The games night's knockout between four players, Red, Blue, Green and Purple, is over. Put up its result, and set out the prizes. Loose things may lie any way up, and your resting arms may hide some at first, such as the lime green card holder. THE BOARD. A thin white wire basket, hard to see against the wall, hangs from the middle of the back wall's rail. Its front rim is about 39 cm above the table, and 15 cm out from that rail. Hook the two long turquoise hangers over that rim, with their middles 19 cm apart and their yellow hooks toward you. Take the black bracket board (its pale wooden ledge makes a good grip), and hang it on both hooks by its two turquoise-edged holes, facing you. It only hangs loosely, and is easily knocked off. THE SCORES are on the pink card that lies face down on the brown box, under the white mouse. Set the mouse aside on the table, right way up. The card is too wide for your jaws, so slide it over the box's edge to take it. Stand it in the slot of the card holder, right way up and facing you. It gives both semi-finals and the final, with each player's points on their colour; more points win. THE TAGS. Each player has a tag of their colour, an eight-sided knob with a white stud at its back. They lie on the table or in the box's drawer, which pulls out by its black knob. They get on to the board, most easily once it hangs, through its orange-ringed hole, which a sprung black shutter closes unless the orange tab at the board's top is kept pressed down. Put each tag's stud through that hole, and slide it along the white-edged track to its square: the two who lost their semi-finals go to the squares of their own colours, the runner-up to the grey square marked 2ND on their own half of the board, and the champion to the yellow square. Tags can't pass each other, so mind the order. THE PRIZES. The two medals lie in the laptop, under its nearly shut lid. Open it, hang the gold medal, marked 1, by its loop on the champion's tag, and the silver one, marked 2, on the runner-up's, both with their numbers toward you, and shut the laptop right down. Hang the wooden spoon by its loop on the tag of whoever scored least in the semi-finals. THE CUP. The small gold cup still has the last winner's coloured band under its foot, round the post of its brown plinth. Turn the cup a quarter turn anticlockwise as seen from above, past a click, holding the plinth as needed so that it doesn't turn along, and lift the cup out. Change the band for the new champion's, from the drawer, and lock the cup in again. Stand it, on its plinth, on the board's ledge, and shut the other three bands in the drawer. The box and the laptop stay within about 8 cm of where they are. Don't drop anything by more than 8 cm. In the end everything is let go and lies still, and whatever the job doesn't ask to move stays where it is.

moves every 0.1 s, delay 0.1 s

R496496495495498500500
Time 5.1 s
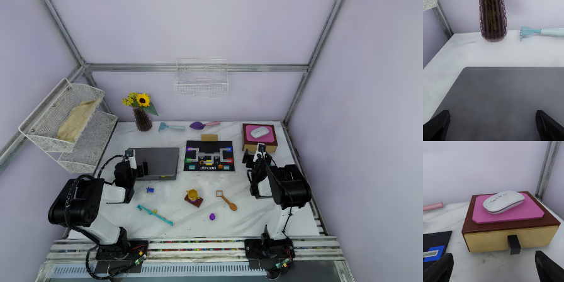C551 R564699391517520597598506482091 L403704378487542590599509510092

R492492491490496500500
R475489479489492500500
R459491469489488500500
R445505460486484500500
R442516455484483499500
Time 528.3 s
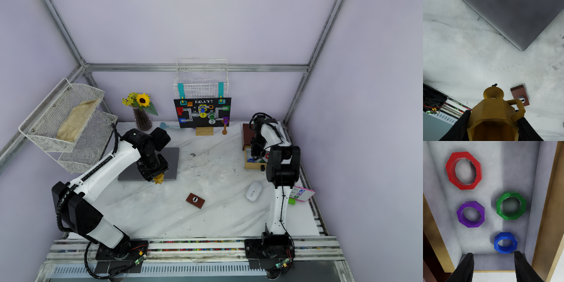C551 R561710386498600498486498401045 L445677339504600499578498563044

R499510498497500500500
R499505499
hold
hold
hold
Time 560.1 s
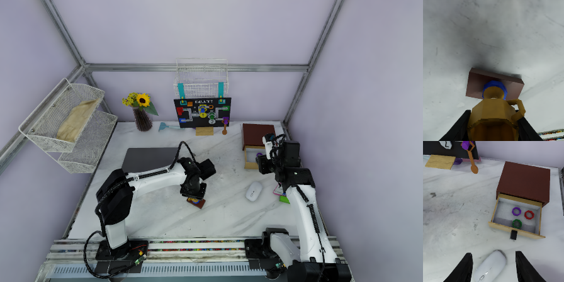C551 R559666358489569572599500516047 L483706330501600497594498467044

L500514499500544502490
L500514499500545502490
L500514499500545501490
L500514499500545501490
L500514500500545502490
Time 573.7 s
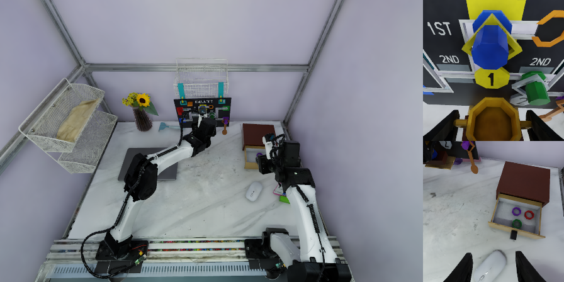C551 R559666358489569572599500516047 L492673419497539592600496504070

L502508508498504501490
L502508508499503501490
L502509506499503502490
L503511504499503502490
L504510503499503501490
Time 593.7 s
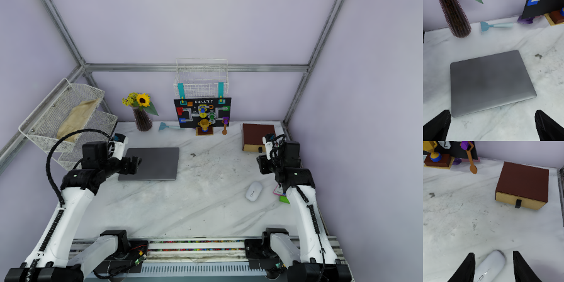C551 R560666358490569572599499515042 L416664356515570570598501479090

done
